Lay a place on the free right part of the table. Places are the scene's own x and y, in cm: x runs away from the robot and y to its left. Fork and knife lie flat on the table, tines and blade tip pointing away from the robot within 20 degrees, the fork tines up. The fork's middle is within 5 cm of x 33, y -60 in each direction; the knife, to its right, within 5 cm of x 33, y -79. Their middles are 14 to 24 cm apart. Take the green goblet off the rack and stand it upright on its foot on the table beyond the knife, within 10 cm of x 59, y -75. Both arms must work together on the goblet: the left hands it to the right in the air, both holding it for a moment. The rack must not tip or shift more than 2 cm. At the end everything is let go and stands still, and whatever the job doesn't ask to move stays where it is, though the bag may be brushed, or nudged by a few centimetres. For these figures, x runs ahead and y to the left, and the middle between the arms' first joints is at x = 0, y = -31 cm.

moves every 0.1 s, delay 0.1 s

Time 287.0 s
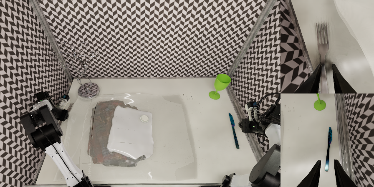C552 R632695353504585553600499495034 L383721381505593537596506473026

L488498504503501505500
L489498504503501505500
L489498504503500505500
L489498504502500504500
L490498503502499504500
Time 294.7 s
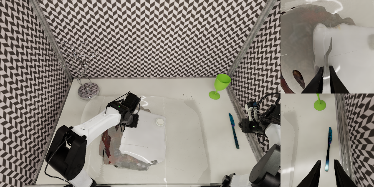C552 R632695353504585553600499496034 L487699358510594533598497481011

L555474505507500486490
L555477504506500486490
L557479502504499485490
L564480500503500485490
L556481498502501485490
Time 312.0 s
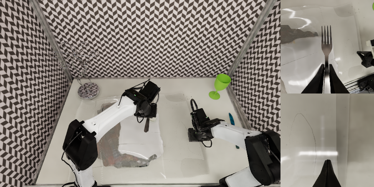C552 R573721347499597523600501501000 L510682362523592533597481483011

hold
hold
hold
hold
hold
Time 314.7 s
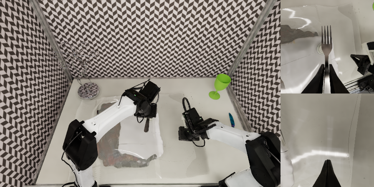C552 R553717346477594524597523501000 L510682362523592532597482483011

R466503501499501508500
R469502502499501506500
R471503502499501505500
R473503502499500503500
R476504502
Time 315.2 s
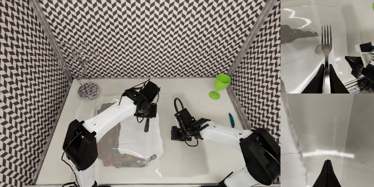C552 R543716346472593524596529501000 L510682362523592532597482483011

R481505501
R485506501
R487506501
R486505501
R485505501
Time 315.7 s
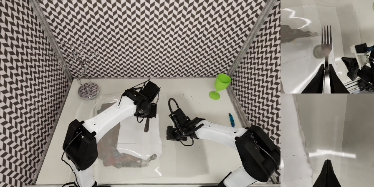C552 R537716346471593523596529501000 L510682362523592532597482483011

R488505501
R488506501
R488506501
R489506501
R491505501
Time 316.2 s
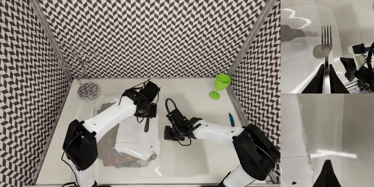C552 R535716346471593523596529501000 L510682362523592532597482483011

R493505501
R494505501
R494505501
R494505501
R494505501
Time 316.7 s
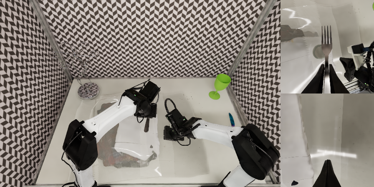C552 R534716346471593523596529500000 L510682362523592532597482483011

R495504500
R497502499
R499502499
hold
R500501499
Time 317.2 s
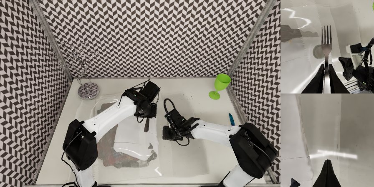C552 R533717347471593524595530501000 L510682362523592532597482483011

R500501498
R500501498
R500501498
R500501498
hold
R501501498
R501501498
R504501499
R508501499
R517502499
R525502499
R532501498
R535499498
R534497499
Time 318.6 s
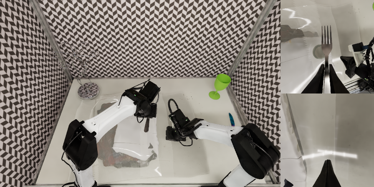C552 R538719346470593522595531500000 L510682362523592532597482483011

R533495500
R533495500502499497500
R533496500501498495500
R534498499501498492500
R536499498501498490500
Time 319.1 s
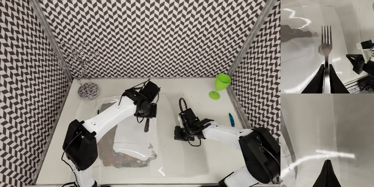C552 R549719347471593523596530500000 L510682362523592532597482483011

R538500496500499488500
R540500496500499487500
R541500497501499485500
R541501496501500485500
R541503495501500484500
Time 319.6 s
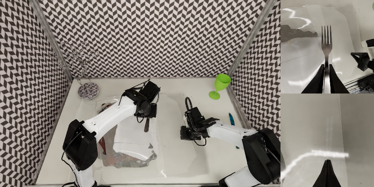C552 R559719348480595523598521501000 L510682362523592532597482483011

R541503496500500484500
R542503496500500484500
R543503495500500484500
R543503493499500487500
R541502492498501489500
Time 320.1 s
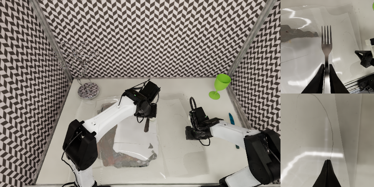C552 R568721349490596525600509502000 L510682362523592532597482483011

R535502492498501491500
R531502491498500492500
R530501490498500492500
R531501490498502492500
R531501490497502492500
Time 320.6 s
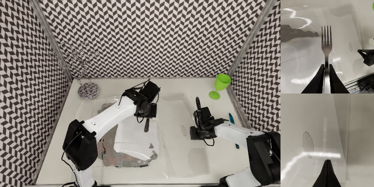C552 R574721349492596526600507504000 L510682362523592532597482483011

R529502490497503492500
R528502490497503493500
R528502489497503493500
R526502489497503493500
R524502489497503492500
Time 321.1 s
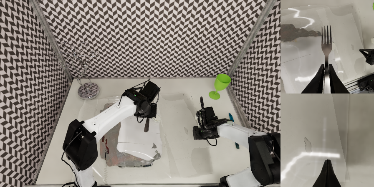C552 R578721350492596526600507504000 L510682362523592532597482483011

R521502489497502492500
R520501489497503493500
R520501489497503493500
R520501489497503493500
R518502490497503493500
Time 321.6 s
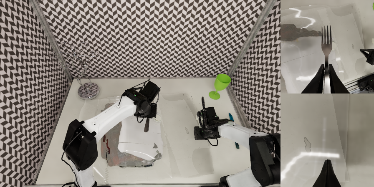C552 R580721349493596526600507504000 L510682362523592532597482483011

R514502492497502493500
R510502494498502495500
R507502496498501497500
R504501497
R502501499
